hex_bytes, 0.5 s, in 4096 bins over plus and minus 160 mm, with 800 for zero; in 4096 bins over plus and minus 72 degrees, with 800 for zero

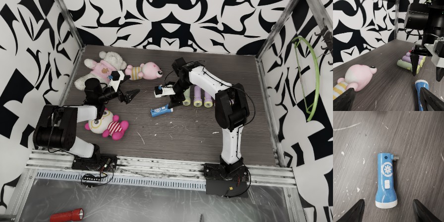R 24 823 497, -48 87 -12, -28 -2 96, 65. L -145 741 539, 84 9 53, 53 0 -85, 87. Camera 918, 2 88 47, 100 -2 0

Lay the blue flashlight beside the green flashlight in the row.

82480C8618057FF7EE4008128088007FC806802006
